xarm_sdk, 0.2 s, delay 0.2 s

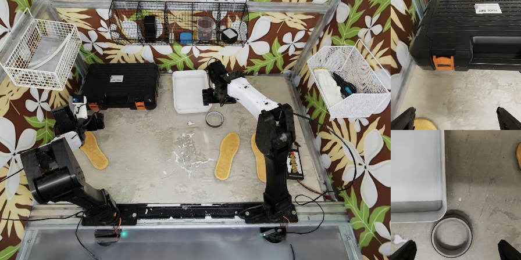R 469 -121 114, 41 0 -91, 5 -100 3, 88. L 391 431 103, 83 3 -56, 4 -100 0, 90. Camera -147 8 871, 52 -3 -85, -2 -100 2
right.set_servo_cartesian([468.8, -121.3, 113.9, 178.1, -24.3, 3.9])
right.set_gripper_position(835)
left.set_servo_cartesian([391.4, 430.7, 102.7, 179.5, -55.8, 2.8])
left.set_gripper_position(850)

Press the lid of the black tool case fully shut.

right.set_servo_cartesian([454.8, -124.3, 140.3, 179.2, -26.6, 3.4])
right.set_gripper_position(850)
left.set_servo_cartesian([391.6, 430.6, 102.7, 179.5, -55.8, 2.8])
